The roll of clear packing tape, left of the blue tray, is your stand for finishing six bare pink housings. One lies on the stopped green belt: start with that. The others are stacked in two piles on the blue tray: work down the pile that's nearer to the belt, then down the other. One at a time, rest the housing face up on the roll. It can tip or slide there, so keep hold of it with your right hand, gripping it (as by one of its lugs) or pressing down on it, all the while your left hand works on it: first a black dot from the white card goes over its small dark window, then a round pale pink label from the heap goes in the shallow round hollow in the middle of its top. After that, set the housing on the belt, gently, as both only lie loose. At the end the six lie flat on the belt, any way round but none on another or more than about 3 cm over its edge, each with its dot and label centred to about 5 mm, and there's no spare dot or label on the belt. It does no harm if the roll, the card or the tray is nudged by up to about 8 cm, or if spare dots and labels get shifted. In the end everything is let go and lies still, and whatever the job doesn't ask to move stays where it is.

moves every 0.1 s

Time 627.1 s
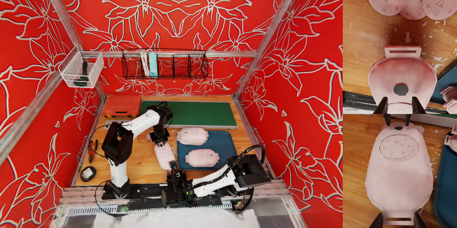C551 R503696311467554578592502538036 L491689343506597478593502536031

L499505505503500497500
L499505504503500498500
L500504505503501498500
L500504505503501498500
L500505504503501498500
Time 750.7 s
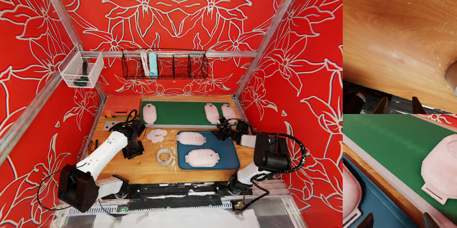C551 R578696378442551563573498568058 L456686325499600496590503543031

R483501483501477505500 L488506531502494500500
R484501483500480505500 L487505536503494499500
R486501484500480505500 L482507542503491500500
R488500487500484505500 L487506532502495500500
R488500486499485505500 L488505533503495500500
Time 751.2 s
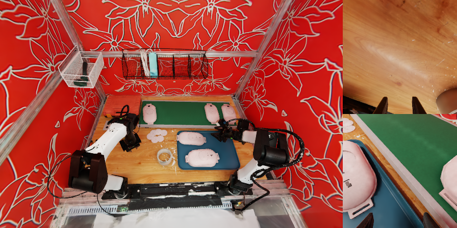C551 R576697375431551551558497581058 L451689337500600496584502553031

R488500486499485505500 L485506535503494500500
R488500486499484506500 L481508542502491500500
R490499487499487506500 L486507532502494500500
R490499486498487506500 L486506533503494500500
R489499485498487506500 L485506534502493500500
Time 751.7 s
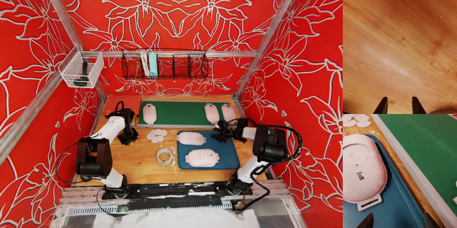C551 R574698372424551541545496589058 L444693349500600497578502563031

R489499486498486507500 L480508541502490500500
R490498487498489507500 L485507532502493500500
R490498486497489507500 L486507530502492501500
R490497486497489507500 L485508532501491501500
R490497486497488508500 L480510539500488500500
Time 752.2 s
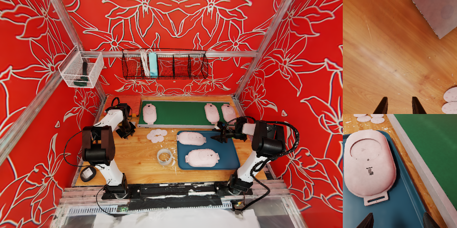C551 R573700370420552530533495594058 L438696363500600498571501571031

R490497487497491508500 L483509529500490500500
R490497485497490508500 L484509528500490500500
R490496485496489508500 L484509530500489500500
R490496486496488508500 L482510535499488500500
R490495487496491508500 L485510526499490500500
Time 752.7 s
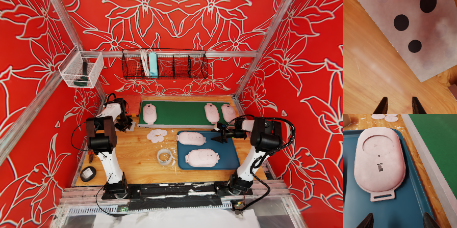C551 R573701369417551520520494598058 L431700377500600500561500579031

R489496485495492508500 L488509519498491500500
R489497485495492507500 L490507515498492500500
R491498487495493507500 L490507516498492500500
R491498488495494507500 L490508512497493500500
R491498488494495506500 L492507508497494500500
